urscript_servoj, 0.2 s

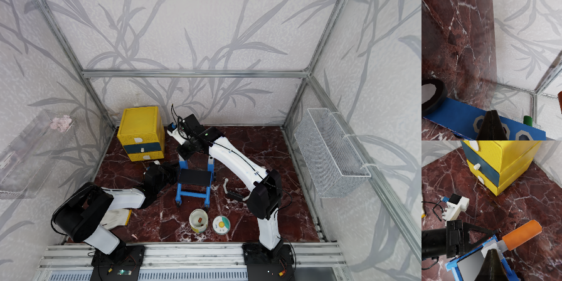R joints 43 112 113 -53 -7 -9, 365 57 253, 37 52 -77, 81 -59 0, 0. L joints -32 93 30 43 -5 -97, 369 87 123, 84 -43 -33, 33 -7 94, 0. Camera -119 -61 903, 63 -1 -77, -1 -100 1
servoj([0.7580, 1.9501, 1.9775, -0.9286, -0.1305, -0.1616]) # right
rq_move(255) # right
servoj([-0.5530, 1.6179, 0.5299, 0.7541, -0.0865, -1.6843]) # left
rq_move(255) # left

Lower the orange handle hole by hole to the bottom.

servoj([0.7589, 1.9378, 1.9158, -0.8874, -0.1268, -0.1629]) # right
servoj([-0.5637, 1.6158, 0.5508, 0.7575, -0.0557, -1.6992]) # left
